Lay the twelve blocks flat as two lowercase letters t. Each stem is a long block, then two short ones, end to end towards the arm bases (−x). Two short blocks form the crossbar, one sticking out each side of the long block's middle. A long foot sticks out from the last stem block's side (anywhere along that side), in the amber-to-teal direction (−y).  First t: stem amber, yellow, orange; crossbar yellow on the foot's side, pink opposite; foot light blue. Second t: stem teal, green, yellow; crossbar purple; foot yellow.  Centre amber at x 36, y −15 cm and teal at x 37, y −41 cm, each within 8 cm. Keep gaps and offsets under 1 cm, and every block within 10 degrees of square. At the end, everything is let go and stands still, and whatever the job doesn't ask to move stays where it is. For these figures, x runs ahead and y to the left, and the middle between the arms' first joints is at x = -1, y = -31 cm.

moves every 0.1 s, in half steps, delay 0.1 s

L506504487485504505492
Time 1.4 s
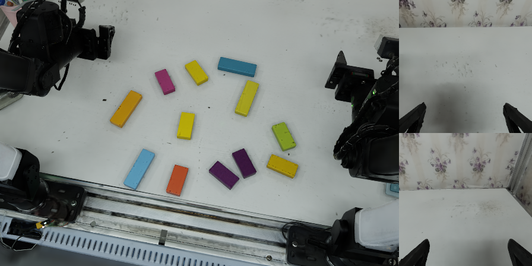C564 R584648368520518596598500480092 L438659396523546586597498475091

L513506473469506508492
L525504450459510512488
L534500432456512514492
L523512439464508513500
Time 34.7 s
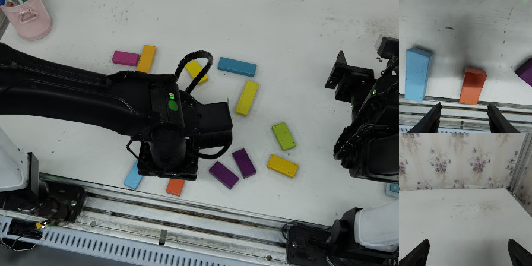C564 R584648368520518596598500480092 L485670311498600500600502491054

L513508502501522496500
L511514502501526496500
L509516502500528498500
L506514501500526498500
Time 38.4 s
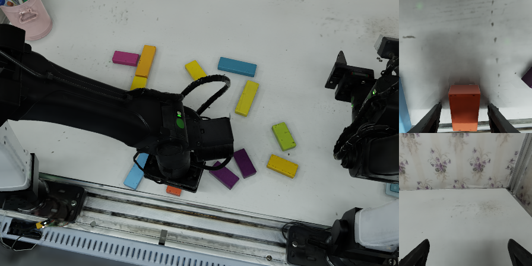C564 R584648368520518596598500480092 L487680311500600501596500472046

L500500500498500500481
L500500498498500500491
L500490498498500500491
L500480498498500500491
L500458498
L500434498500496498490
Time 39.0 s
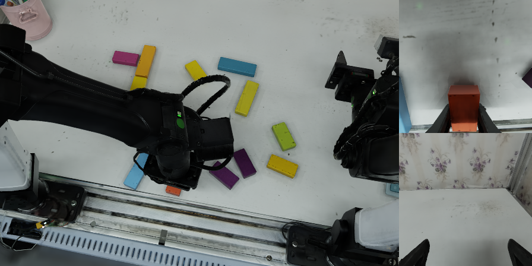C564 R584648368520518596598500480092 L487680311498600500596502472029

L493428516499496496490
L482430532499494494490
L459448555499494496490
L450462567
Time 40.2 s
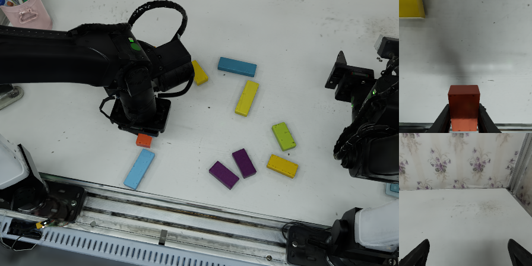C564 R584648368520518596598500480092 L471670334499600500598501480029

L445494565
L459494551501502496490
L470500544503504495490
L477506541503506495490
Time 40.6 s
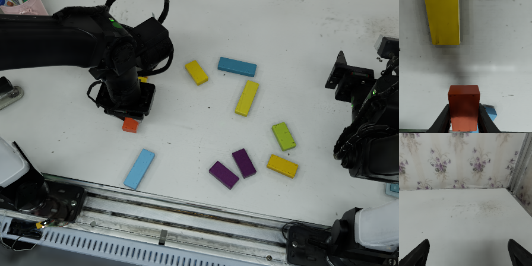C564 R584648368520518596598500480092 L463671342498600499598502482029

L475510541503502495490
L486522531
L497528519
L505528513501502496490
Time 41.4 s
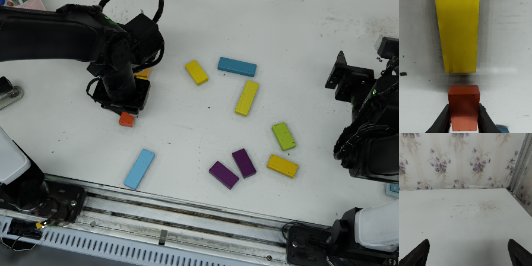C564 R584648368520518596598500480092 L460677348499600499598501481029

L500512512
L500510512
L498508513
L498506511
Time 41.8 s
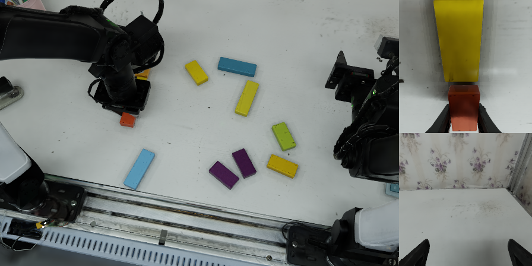C564 R584648368520518596598500480092 L460679349499600499598501482029

L499504506
L501500504
L501500504
L501498504
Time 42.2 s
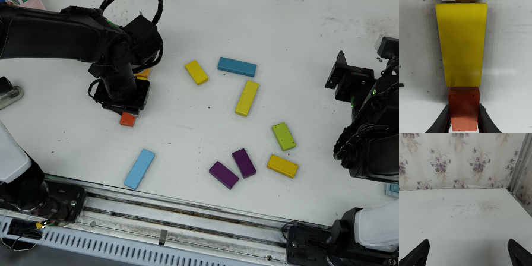C564 R584648368520518596598500480092 L459680349499600499598501482029

L501498504
hold
hold
hold
hold
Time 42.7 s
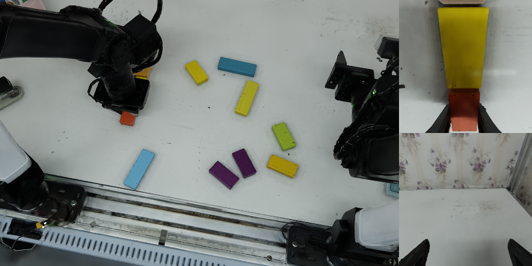C564 R584648368520518596598500480092 L459680350500600500598500482029

hold
L500500500500500500527
L500500500502500500527
L500490500502500500518
L500480500
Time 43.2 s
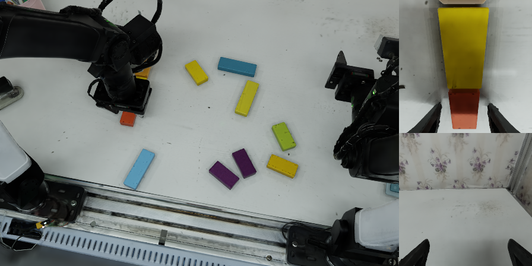C564 R584648368520518596598500480092 L459680350500600500598500482054

L502458502500504498500
L502440502500510498500
L509436484502514498500
L515440461502516500500
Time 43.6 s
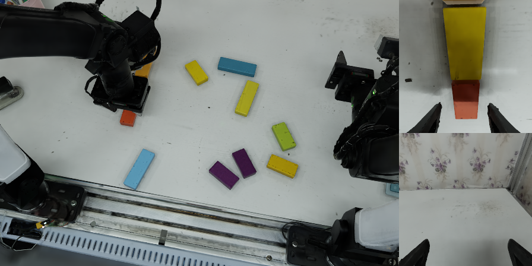C564 R584648368520518596598500480092 L459674350500600501598500479054

L517456430500516500500
L520470413498514502500
L515480406496508503500
L505488430
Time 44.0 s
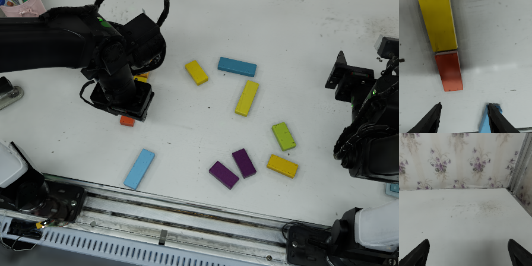C564 R584648368520518596598500480092 L462669341502600502595499470054

L507492431496498503500
L510494425498498502500
L512496414498502502500
L510494427
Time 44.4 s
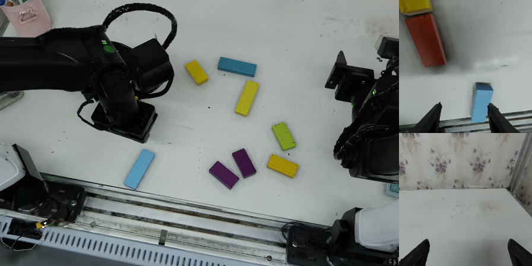C564 R584648368520518596598500480092 L465668329501600500594499465054

L508500444500496502500
L506504454500496502500
L502508459500498502500
L506506466
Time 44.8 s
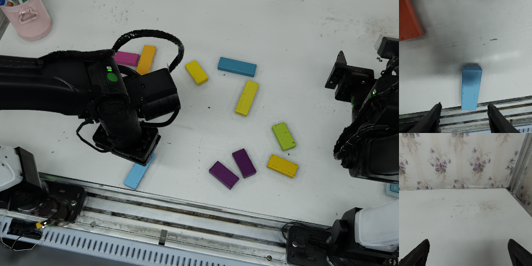C564 R584648368520518596598500480092 L466669319500600499593500462054

L507502474502498500500
L508504488502500498500
L506508499502502498500
L505514503
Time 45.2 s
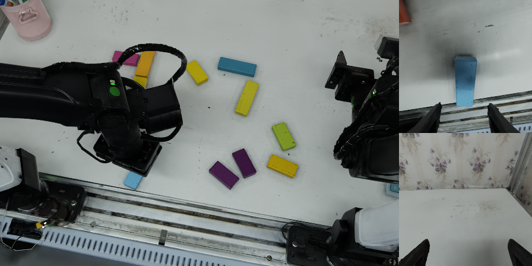C564 R584648368520518596598500480092 L467670316500600499592500461054

L505516503502506500500
L505516505502506500500
L503512506
L501508504
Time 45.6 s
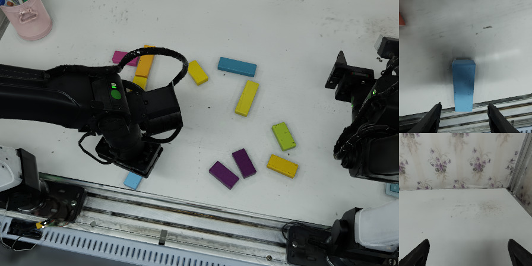C564 R584648368520518596598500480092 L467672316501600500591499460054

L501504504
L498504502
L498504502
L498504502
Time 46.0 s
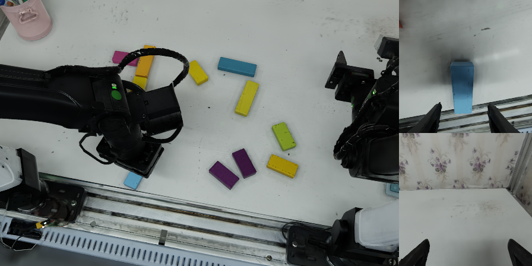C564 R584648368520518596598500480092 L468672316502600500591498459054

L498504502
hold
hold
hold
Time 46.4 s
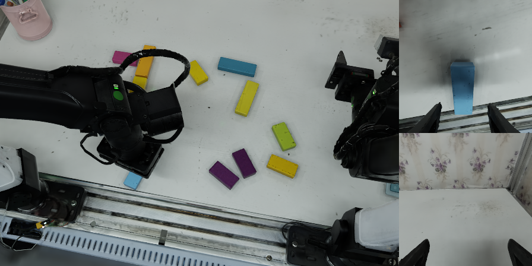C564 R584648368520518596598500480092 L468673316501600500591499459054

hold
L498512502
L498520502
L498526500
L502522500
L506514501
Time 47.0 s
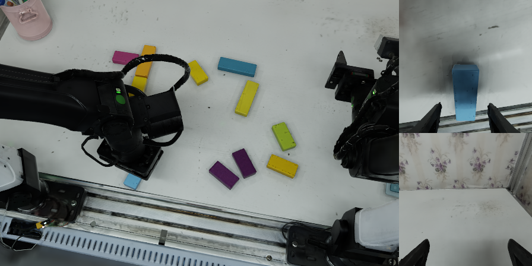C564 R584648368520518596598500480092 L467676316500600500591500459054

L507512503
L504514501
L502518500
L502518500
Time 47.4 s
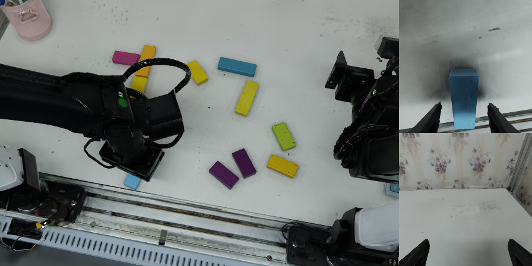C564 R584648368520518596598500480092 L467679316500600500591500459054

L502512500
L504504501
hold
hold
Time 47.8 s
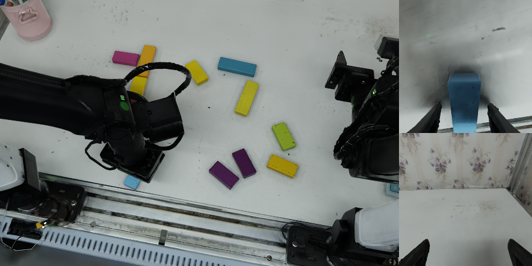C564 R584648368520518596598500480092 L467680316500600500591500459054

hold
hold
L500500500500500500463
L502502500500500500463
L500502500500500500480
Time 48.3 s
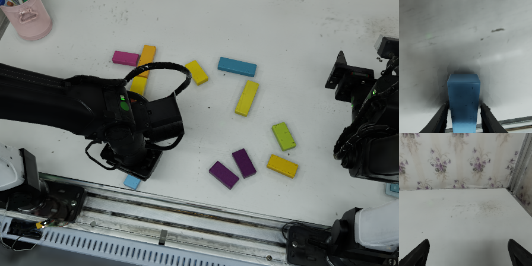C564 R584648368520518596598500480092 L467680316501600500591500459027

L500500500500500500491
L500492500500500500491
L502482500500500500491
L500458500500518500490
L500434500500534500490
L506432509500548498490
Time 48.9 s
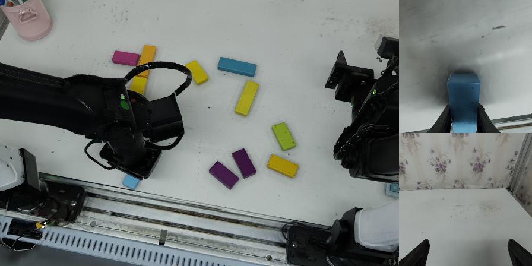C564 R584648368520518596598500480092 L467678316499600500590500456027

L505442515500554498490
L501462528498558502490
L501470536498562502490
L509476547500564500490
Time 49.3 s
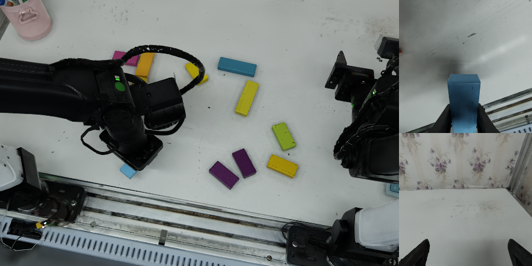C564 R584648368520518596598500480092 L468671320501600500577499436027

L512482551500566500490
L514486550500566500490
L516488552500566500490
L518490552500568500490
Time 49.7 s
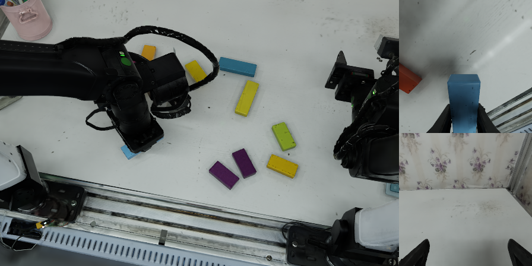C564 R584648368520518596598500480092 L469670328500600500556500417027

L518492554500568498490
L518496554500568498490
L518498554500566498490
L519506545499566496490
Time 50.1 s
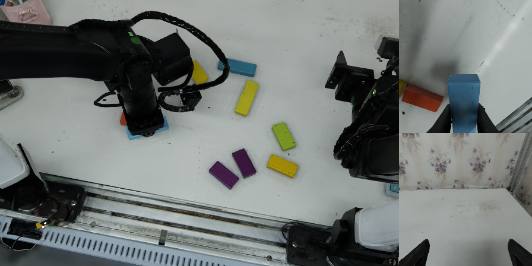C564 R584648368520518596598500480092 L471671338499600499525500403027

L520510539499566496490
L519518527499562494490
L520522521501554494490
L521520516500546492490
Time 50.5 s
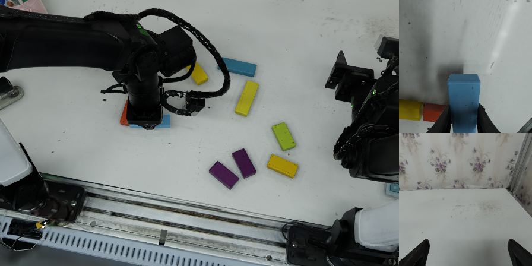C564 R584648368520518596598500480092 L471674342498600498500498400027

L518514511501534494490
L512514510499520494490
L508514509499512496490
L503514507499506496490
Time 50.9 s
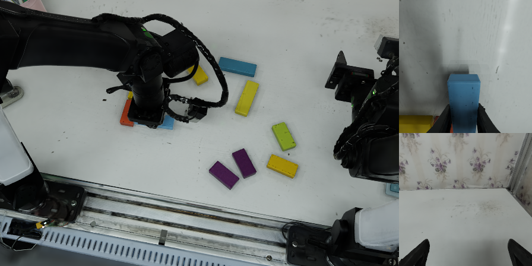C564 R584648368520518596598500480092 L473676345499600500484500401027

L501514506
L499514504
L499514506
L501510504
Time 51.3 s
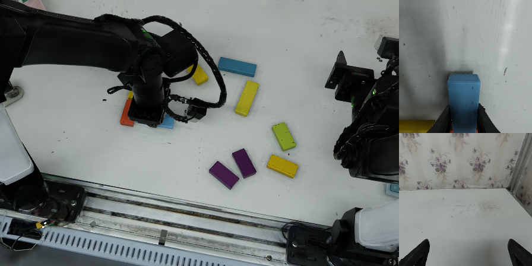C564 R584648368520518596598500480092 L473678346499600501482501402027

L502506502
L504502497
L504502497
L501502496
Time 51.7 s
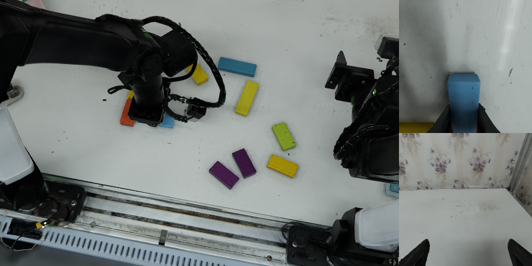C564 R584648368520518596598500480092 L473679347500600501482501402027

L501502496
L501502496
L501502496
L501500496
L501500496
L501500496
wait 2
